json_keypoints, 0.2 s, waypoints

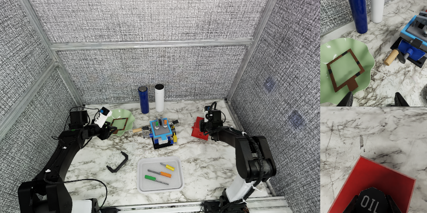R 449 -295 98, 74 2 -68, 3 -100 -1, 32. L 372 243 213, 61 -53 -59, -64 -76 2, 50. Camera -124 6 885, 68 -3 -73, -5 -100 -1
{"right": {"points": [360.6, -298.1, 179.4, 448.4, -269.1, 98.5, 449.7, -321.3, 98.1]}, "left": {"points": [298.6, 306.1, 283.9, 349.3, 216.1, 213.6, 394.4, 269.7, 212.4]}}

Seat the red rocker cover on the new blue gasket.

{"right": {"points": [360.2, -298.3, 184.7, 449.0, -285.4, 104.4, 449.5, -305.4, 104.3]}, "left": {"points": [298.6, 306.1, 283.9, 349.4, 216.2, 213.6, 394.3, 269.5, 212.4]}}
